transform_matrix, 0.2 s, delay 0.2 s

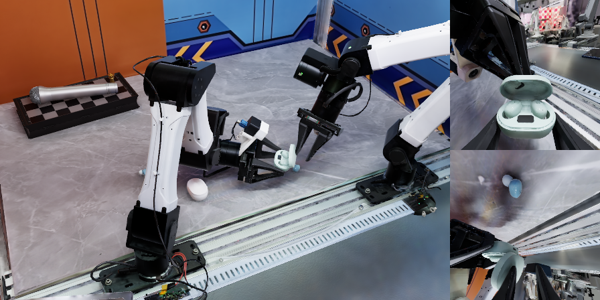R 95 -92 100, -17 54 -82, -82 -54 -18, 23. L 123 -46 66, -58 -81 -8, -81 58 -11, 58. Camera -623 446 790, 71 -34 -61, -42 -91 0
right matrix: 0.544 -0.821 -0.171 0.095 -0.645 -0.540 0.541 -0.092 -0.537 -0.185 -0.823 0.100; gripper: 0.023
left matrix: -0.136 -0.806 -0.576 0.123 -0.004 0.581 -0.814 -0.046 0.991 -0.108 -0.082 0.066; gripper: 0.058

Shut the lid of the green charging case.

right matrix: 0.557 -0.817 -0.152 0.108 -0.634 -0.536 0.558 -0.077 -0.537 -0.215 -0.816 0.103
left matrix: -0.138 -0.808 -0.572 0.125 -0.002 0.578 -0.816 -0.045 0.990 -0.112 -0.082 0.066; gripper: 0.047
